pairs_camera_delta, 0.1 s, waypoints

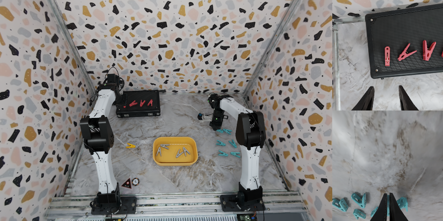R 309 116 1000, 9 70 71, 43 -67 60, 3. L -276 -49 973, -4 20 98, 100 5 3, 41. Camera 879, 2 -64 -77

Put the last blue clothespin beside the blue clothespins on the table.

R: position x=+1 y=-5 z=+0 rotation rx=+1.0 ry=+0.0 rz=+0.9 grip=-3 | L: position x=+0 y=+0 z=+1 rotation rx=-0.4 ry=-0.4 rz=+0.2 grip=+1
